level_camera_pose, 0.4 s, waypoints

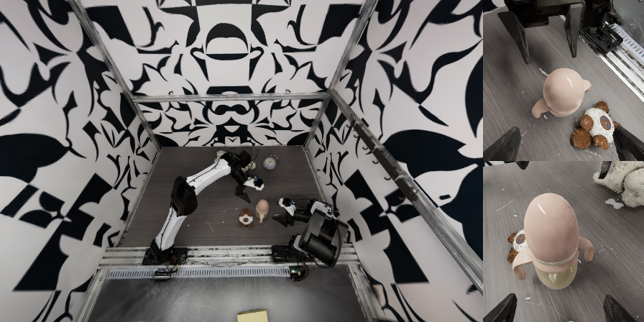R 183 794 320, -82 44 37, 41 1 91, 78. L 61 727 377, 58 69 -44, -58 -4 -81, 84. Camera 893, 0 77 64, 100 0 0
R546699330418544537541501591078 L515682344558569456442496419084

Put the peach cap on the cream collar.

R546699330418545536541501591078 L516674344563563455440502420084
